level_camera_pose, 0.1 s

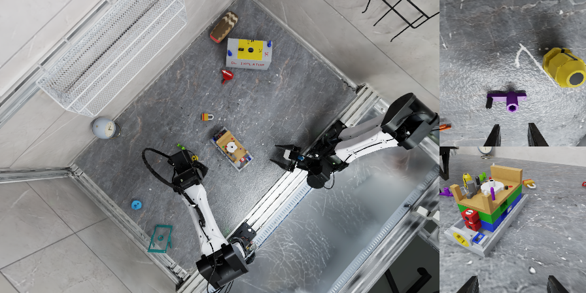R 229 856 34, -89 32 33, 35 0 94, 60. L -97 864 -48, 0 100 2, 53 -1 85, 25. Camera 928, 0 100 7, 100 0 0
R557714258411532533535500594060 L476716238500600502553499585025

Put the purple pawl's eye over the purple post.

R557714259411532533535500594060 L476719238500600502555499584024
